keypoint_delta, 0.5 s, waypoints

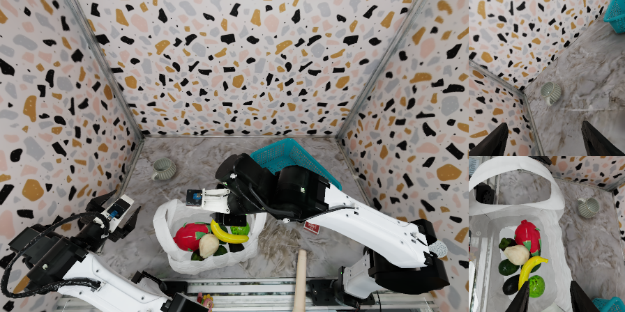R -45 465 216, -61 76 24, 1 -29 96, 42. L -301 504 246, 23 28 93, 73 58 -35, 78. Camera 794, 1 77 64, 100 -1 0

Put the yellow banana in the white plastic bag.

R500500500500501496500498504 L484506517512483499515494498
